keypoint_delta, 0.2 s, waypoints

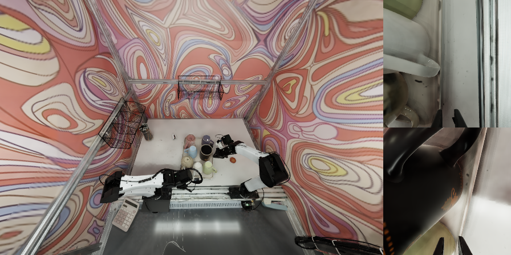R 197 830 376, -52 85 5, 86 52 4, 15. L -30 832 201, 35 90 27, 0 28 -96, 15. Camera 903, 0 77 63, 100 -1 0

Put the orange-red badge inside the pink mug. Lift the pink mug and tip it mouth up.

R507501488510507490503501487 L498497500492501510492503501
